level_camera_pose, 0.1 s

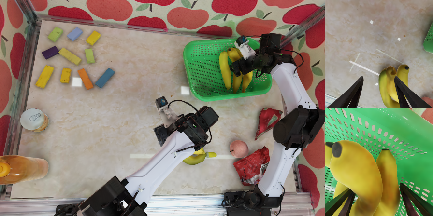R 505 797 452, -5 90 43, 85 -19 50, 88. L 155 732 134, -10 95 29, 88 -6 47, 65. Camera 849, 18 95 27, 98 -19 0
R626699363495590543585481550088 L539683283490595529588494547065

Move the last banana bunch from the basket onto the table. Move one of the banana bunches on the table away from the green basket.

R626699363495590543585481550089 L547683280490595529587494549065
